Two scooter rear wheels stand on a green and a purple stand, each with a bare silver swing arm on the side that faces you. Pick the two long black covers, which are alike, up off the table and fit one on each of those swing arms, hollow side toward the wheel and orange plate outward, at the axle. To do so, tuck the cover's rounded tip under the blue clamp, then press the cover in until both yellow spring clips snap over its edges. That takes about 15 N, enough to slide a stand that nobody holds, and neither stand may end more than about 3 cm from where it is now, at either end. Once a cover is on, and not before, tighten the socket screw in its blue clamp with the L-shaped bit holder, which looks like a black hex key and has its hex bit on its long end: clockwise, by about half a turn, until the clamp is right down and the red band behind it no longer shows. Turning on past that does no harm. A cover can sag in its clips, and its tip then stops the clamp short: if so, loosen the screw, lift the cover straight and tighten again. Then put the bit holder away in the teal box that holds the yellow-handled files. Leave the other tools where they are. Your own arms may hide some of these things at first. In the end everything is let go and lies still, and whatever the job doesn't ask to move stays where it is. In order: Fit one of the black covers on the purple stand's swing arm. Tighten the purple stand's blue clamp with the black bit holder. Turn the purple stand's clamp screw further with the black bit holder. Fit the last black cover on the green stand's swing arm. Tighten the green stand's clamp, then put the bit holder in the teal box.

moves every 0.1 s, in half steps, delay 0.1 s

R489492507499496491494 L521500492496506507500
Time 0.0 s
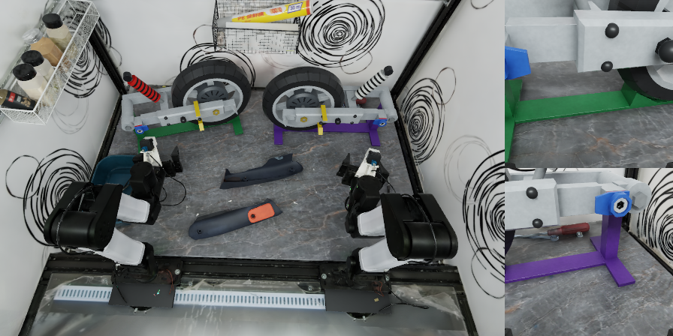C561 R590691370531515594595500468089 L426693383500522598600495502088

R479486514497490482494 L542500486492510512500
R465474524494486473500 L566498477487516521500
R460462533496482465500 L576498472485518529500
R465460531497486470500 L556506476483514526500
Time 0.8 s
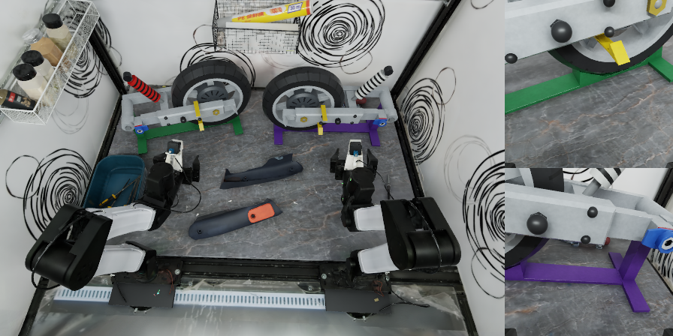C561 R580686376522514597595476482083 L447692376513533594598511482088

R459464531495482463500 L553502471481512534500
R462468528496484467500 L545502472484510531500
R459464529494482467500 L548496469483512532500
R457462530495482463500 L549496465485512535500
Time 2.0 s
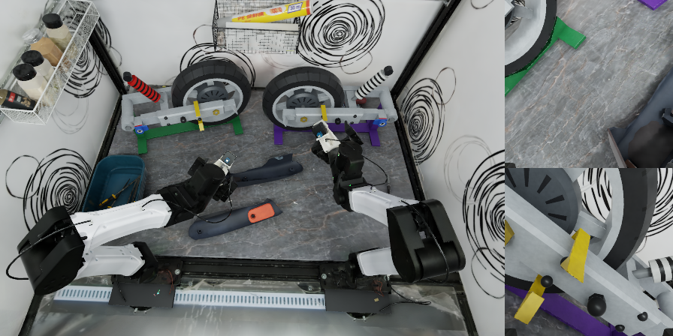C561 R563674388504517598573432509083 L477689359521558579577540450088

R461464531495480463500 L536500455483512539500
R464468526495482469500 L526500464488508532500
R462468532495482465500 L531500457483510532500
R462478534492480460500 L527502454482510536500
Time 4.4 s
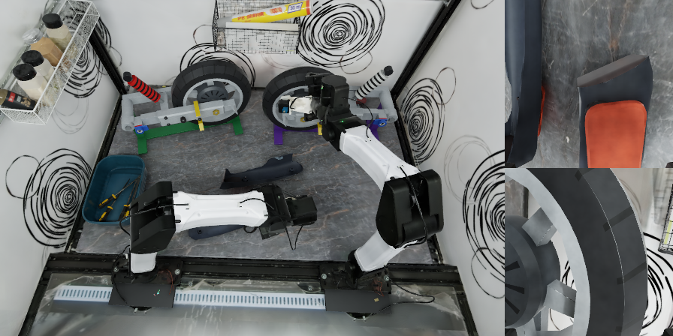C561 R544655412485535592490407534083 L508696330492587549526549417088

R485492508498492493500 L491502495499498508500
R490496505499494496500 L493504496
R491496503 L496502499
R490494505
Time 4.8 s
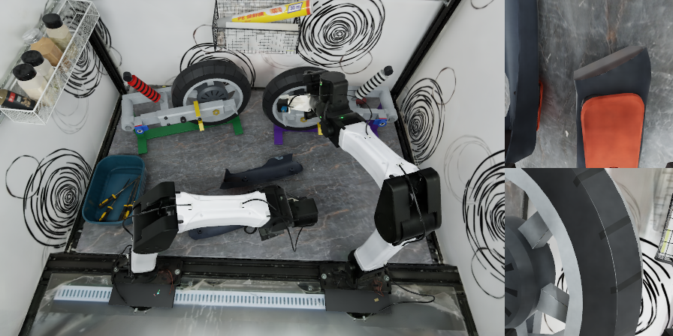C561 R543655413484537592485407534083 L507696330489587548525550417088

R492492506
R492494504
R495494503
R496496501
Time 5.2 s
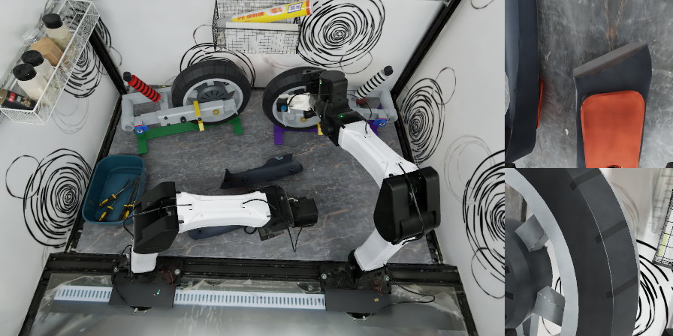C561 R542654414483537592484407534083 L507696330488587548525550417088

hold
hold
hold
hold
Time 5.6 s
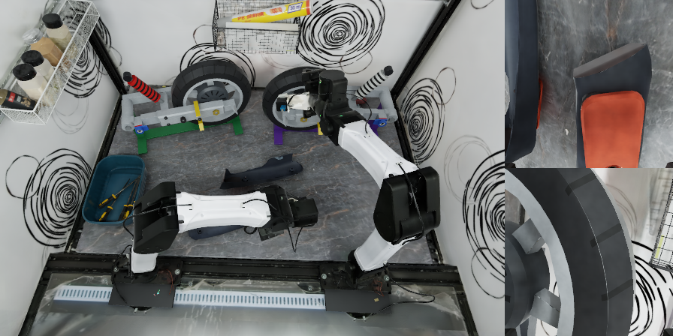C561 R541654414482536592484407534083 L507696330488587548525550417088

hold
L501510504
L500522506
L499540508501502498500
L495554509
L494548506
L499542508502504501500
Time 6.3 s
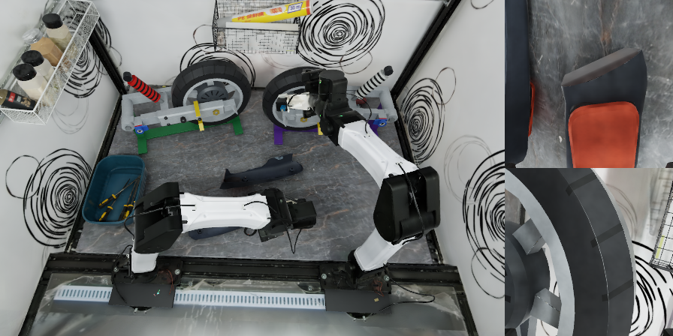C561 R541654414482536591484407534083 L507701330489587548526550417088

L499536510
L496536511
L494530511
L494526513
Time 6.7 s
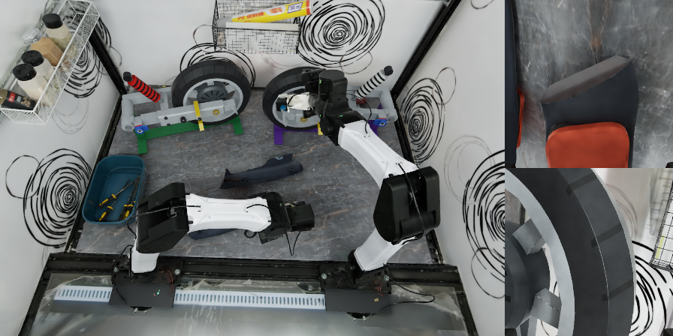C561 R541654414482536591484407534083 L508706330490587549525550417088

L491524514
L489526515499502502500
L487526515
L487524515
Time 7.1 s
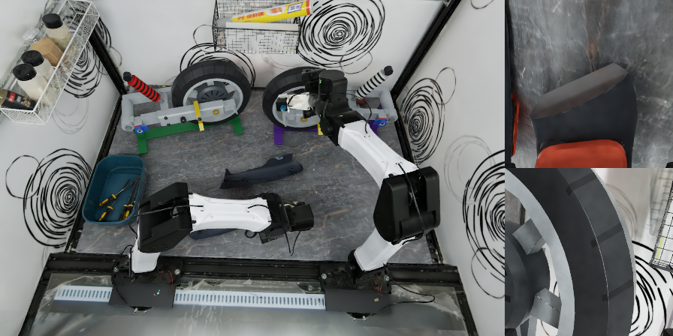C561 R541654414482536591484407534083 L508708331491587549525550417088

L489524513
L490520511
L489518509
L487514506
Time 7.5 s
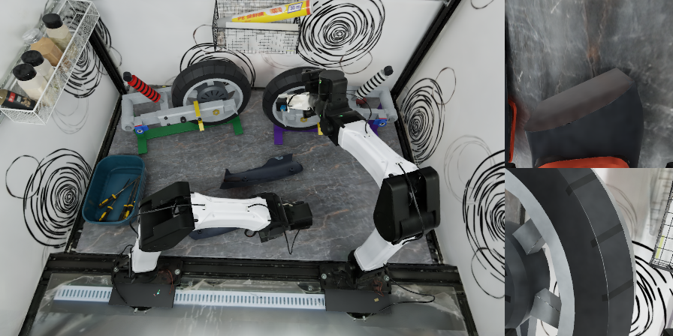C561 R541654414482536591484407534083 L508710332491586549525550417088

L487512506
L486512506
L486512506
L488508505
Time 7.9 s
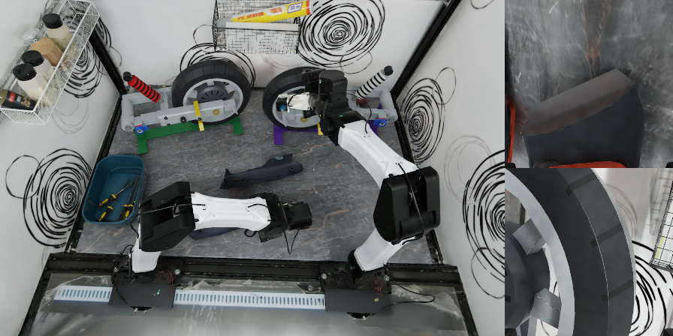C561 R541654414482536591484407534083 L508710332491587549525550417088

L495504503
hold
hold
L500500500500500500460
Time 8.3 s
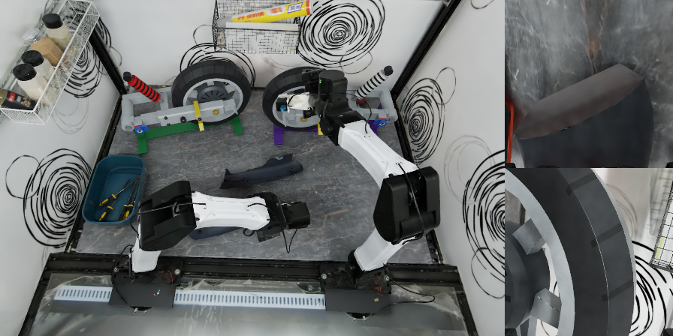C561 R541654414482536591484407534083 L507711333490587549524550417088

L500498500500500500460
L500498500500500500460
L501500498498500499460
L501500498500500500460
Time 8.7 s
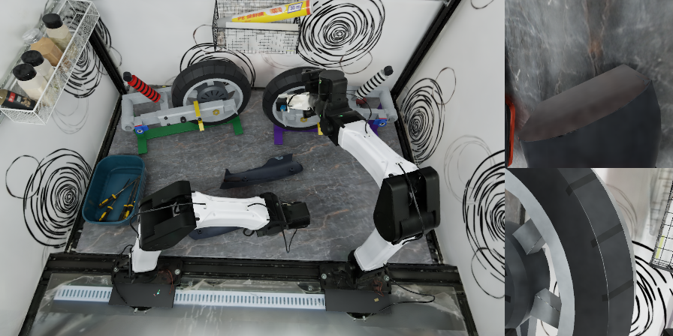C561 R541654414482536591484407534083 L507711333490586550523551417057

L501500498500500500460
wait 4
R499504510 L501482498
R497508522 L501462498
R493514540 L503434503501496492490
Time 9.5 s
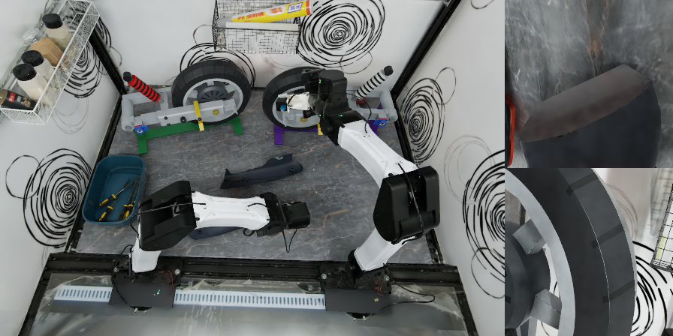C561 R541654414482537591484407534083 L506711333490586549523550417057

R492514550 L508408507503492484490
R493512548 L515388513507484471490
R494504544 L517374520508476461490
R497498530 L517374524511472453490
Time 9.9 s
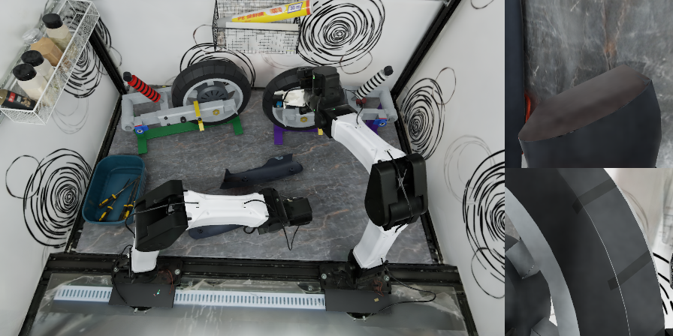C561 R539658421483538591484408536083 L508703333493586550528550418057

R500500519 L517380526511470451490
R501504504504500501460 L517390526512468449490
R503506497502500501460 L521392528513468447490
R506524487496500499460 L522392528513468445490
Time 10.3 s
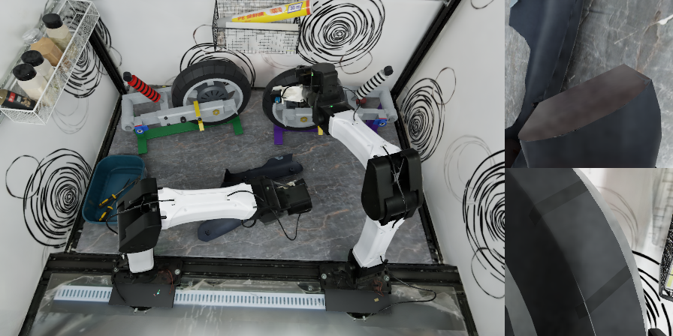C561 R538656425482534592485406532062 L510690336503585553549545425057

R510534482492500498460 L526388531515466442490
R510534482492500498460 L529388533517466440490
R508534482490500497460 L533388536518464438490
R508534482489500496490 L533392536520464437490
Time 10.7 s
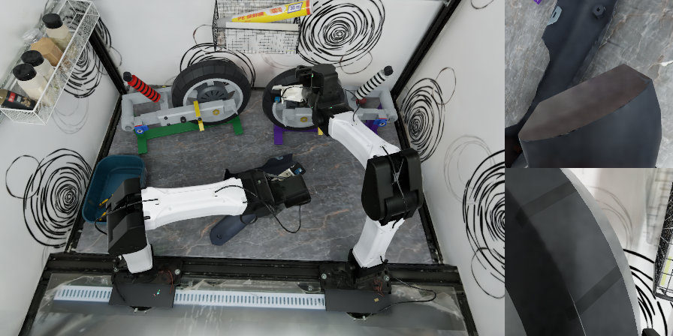C561 R538656425482532593486405529059 L513681339512582556567535434057

R508536482489500496490 L533394536521464435490
R510536482489500496490 L533398536521464435490
R510536482489500494490 L533400536521464433490
R508534482487500496490 L533406536521464433490
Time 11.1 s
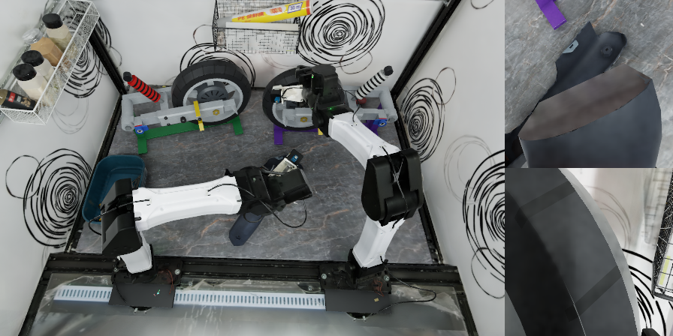C561 R538656425481530593487405528058 L517674342520575563582522447057

R508534482485500495490 L533410534519462433490
R508536482485500495490 L529416533519462435490
R507532483487500496490 L530422531519462435490
R507532483487500496490 L531426529521462435490
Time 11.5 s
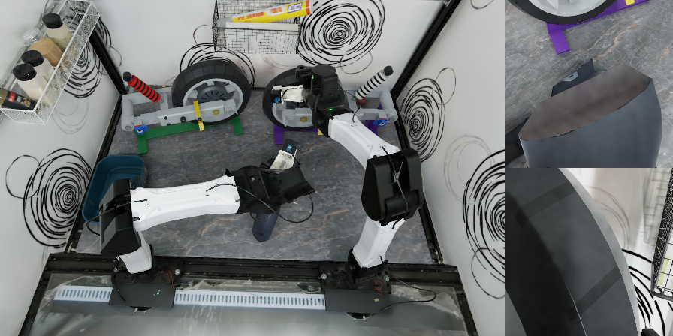C561 R538656425481530594487405528058 L521668346526566571593504463057

R507532483487500496490 L531432529521462435490
R507532483487500496490 L531440527520462437490
R507532483487500496490 L534448526520462437490
R507532483487500496490 L536458526518462438490
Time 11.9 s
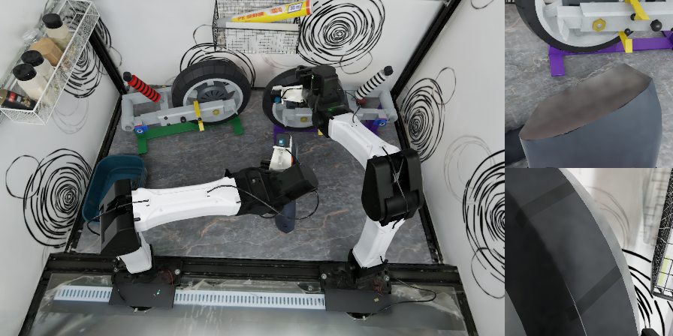C561 R538656425481530594487405528058 L524663350528554580596483478057

R507532483487500496490 L536466526518462438490
R507532483487500496490 L534470526518462438490
R507532483487500496490 L532468525518462437490
R507532483487500496490 L532468525520462437490
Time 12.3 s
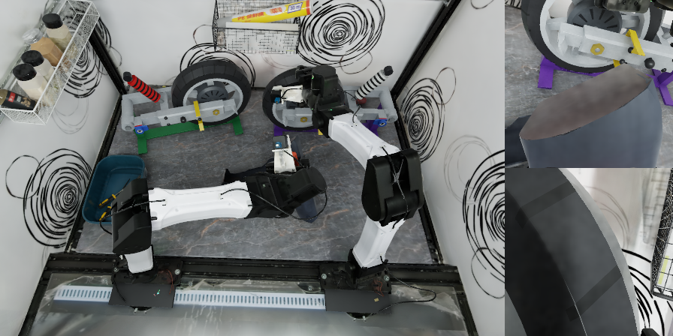C561 R538656425481530594487405527058 L529664353524544587593464492057

R507532483485500495490 L531470527521462435490
R507532483485500495490 L531472529521462433490
R507532483485500495490 L531470529522464431490
R507532483485500495490 L528470530523464430490
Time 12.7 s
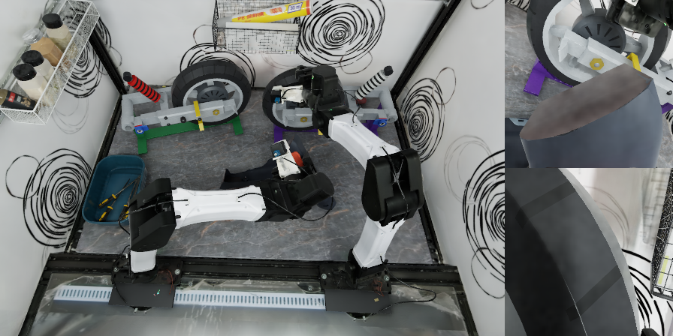C561 R538656425481530594487405527058 L532668357518534593584446504057

R507532483485500495490 L528468532523464430490
R507532483485500495490 L526472536523464428490
R507532483485500495490 L524476537523464428490
R507532483485500495490 L519482540523464428490
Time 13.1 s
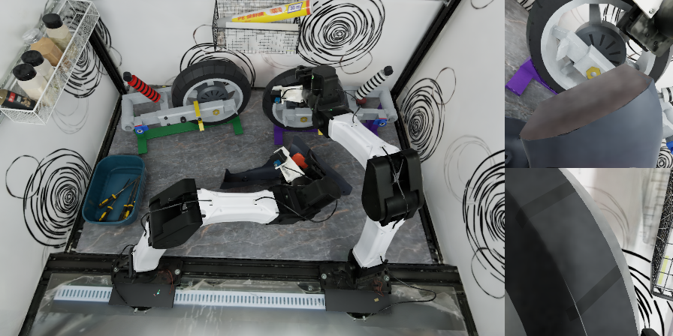C561 R538656425481530594487405527058 L537672361511523597569428510057

R507532483485500495490 L513488546523464428490
R507532483485500495490 L507494551526464426490
R507532483485500495490 L502500551525466428490
R507532483485500495490 L500486538521474440490
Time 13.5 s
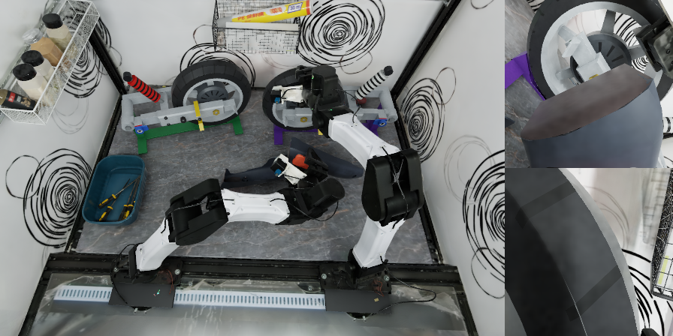C561 R538656425481530594487405527058 L539679367501514599549414512057

R507532483485500495490 L500482532520478445490
R507532483485500495490 L502474526519480447490
R507532483485500495490 L504476527518480449490
R507532483485500495490 L500486525517482455490
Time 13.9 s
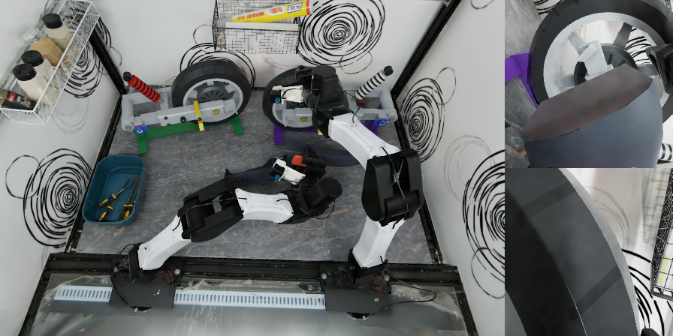C561 R538656425481530594487405527058 L540684371494508599533406510057

R507532483485500495490 L498484518514486464490
R507532483485500495490 L497480516512488468490
R507532483485500495490 L500476515512490468490
R507532483485500495490 L501476515510490468490
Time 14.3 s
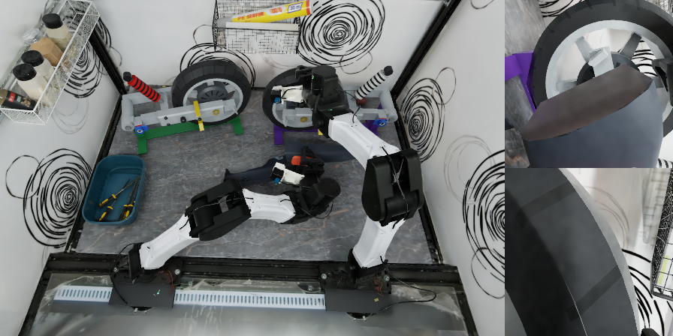C561 R538656425481530594487405527058 L539687373489505599523403507057

R507532483485500495490 L501482517510490470490
R507532483485500495490 L499486516509490471490
R507532483485500495490 L499488516510492474490
R507532483485500495490 L500484513509494478490
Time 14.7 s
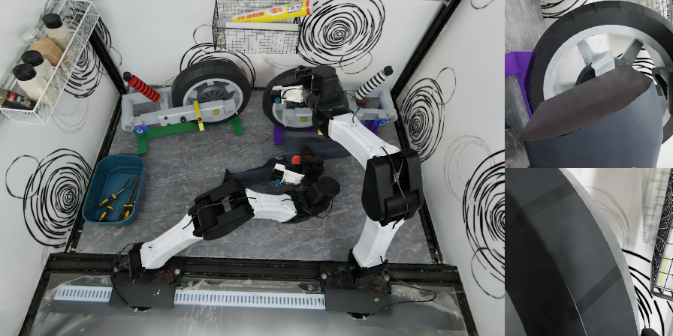C561 R538656425481530594487405527058 L540688375486503599517402506057

R507532483485500495490 L501478509507496479490
R507532483485500495490 L502470507506496481490
R507532483485500495490 L502466507506496483490
R507532483485500495490 L502468507506496483490
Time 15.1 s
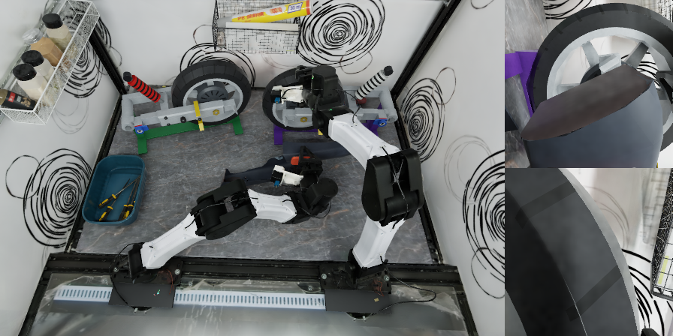C561 R538656425481530594487405527058 L539690375485503599514401505057

R507532483485500495490 L502468507505498485490
R507532483485500495490 L500474506504498487490
R507532483485500495490 L499482504504498489490
R507532483485500495490 L499484502502498492490
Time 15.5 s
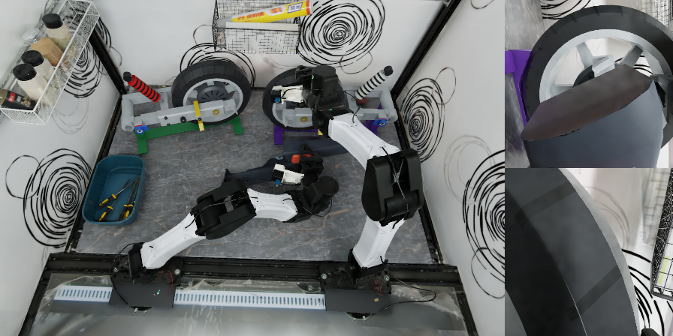C561 R538656425481530594487405527058 L539687376484502599510401504057

R507532483485500495490 L502488501502500494490
R507532483485500495490 L503492499
R507532483485500495490 L500496500
R507532483485500495490
